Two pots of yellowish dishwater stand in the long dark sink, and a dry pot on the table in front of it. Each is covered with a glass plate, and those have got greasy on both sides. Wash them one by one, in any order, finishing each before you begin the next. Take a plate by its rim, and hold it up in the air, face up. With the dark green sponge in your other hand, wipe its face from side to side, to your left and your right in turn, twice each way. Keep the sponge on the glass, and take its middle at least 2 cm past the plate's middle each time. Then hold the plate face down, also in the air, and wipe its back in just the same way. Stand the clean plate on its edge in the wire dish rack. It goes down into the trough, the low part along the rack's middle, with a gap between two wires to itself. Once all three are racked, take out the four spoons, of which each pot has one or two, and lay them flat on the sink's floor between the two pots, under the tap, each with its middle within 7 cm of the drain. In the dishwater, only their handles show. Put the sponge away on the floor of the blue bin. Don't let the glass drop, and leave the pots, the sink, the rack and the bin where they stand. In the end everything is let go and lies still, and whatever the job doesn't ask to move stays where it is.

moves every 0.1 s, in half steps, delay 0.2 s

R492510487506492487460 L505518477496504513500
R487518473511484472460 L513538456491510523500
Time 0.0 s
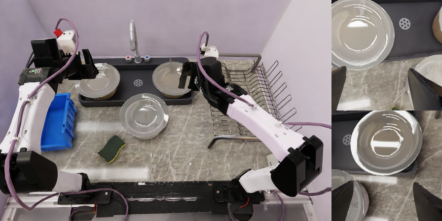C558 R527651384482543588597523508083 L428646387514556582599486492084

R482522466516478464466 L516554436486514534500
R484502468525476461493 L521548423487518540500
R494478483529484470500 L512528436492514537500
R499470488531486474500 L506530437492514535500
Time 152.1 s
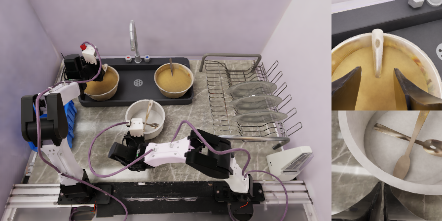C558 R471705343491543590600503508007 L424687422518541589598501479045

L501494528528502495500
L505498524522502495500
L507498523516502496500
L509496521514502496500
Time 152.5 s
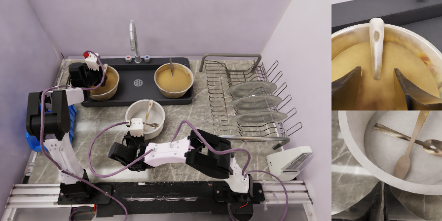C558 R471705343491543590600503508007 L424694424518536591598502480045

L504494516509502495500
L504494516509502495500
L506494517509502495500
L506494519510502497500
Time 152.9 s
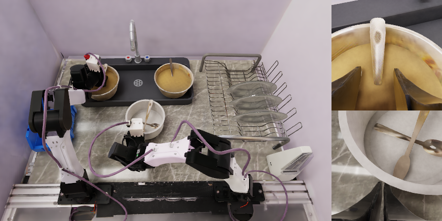C558 R471705343491543590600503508007 L424697426518534592598502480045

L506498519508502497500
L506490519508502497500
L506482519510502497500
L506472519512502497500
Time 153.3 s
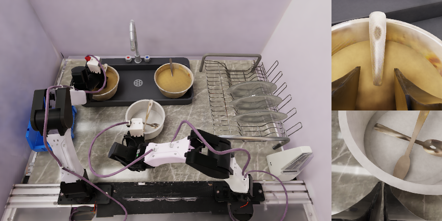C558 R471705343491543590600503508007 L424700426518534592598501480045

L506468519512502497500
L506468519512502497500
L506470519512502497500
L506472517510502499500
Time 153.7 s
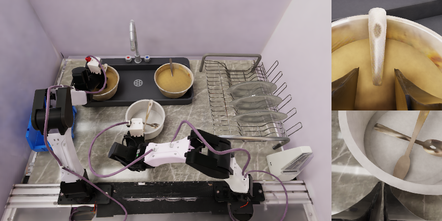C558 R471705343491543590600503508007 L424701426518534592598501480045

L507478511508504499500
L507490505
L504498500
hold
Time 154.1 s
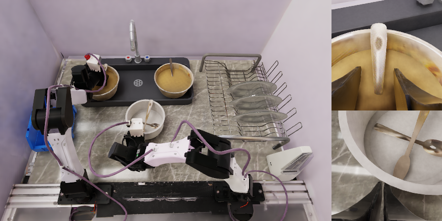C558 R471705343491543590600503508007 L425697429519530594598501480045

hold
hold
L498502500498498500460
L498502500498498500460
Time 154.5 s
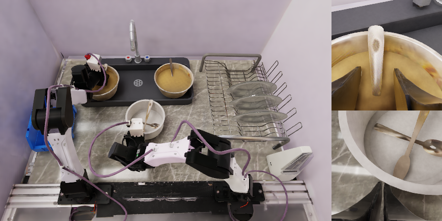C558 R471705343491543590600503508007 L425697429520529593598501479045

L498502500498498500466
L498502498498498500486
L498502498498498500486
L498502498498498500486
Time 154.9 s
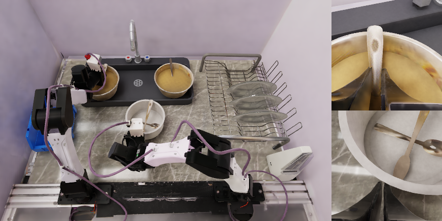C558 R471705343491543590600503508007 L425697429520529593598501479014

L498484502
L500464504
L500444504
L502428500
L501404496
L499380494
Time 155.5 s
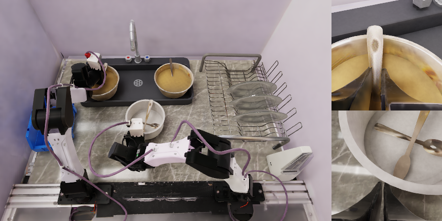C558 R471706343491543590600503509007 L425696430520532593598500478014

L499362494508500501490
L499358492506500501490
L499396490
L501436488
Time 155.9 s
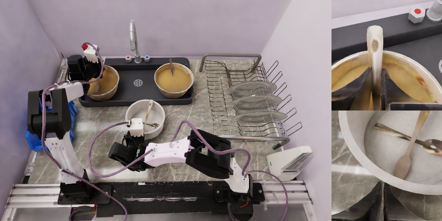C558 R471706343491543590600503509007 L425683430520531593598501478014

L500474486
L500490486
L499484490
L499480492
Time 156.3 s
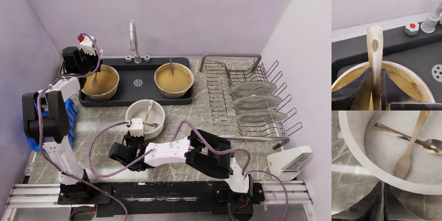C558 R471706343491543590600503509007 L425675430520530593598501478014

L499478494
L499476494
L500480496
L500492498
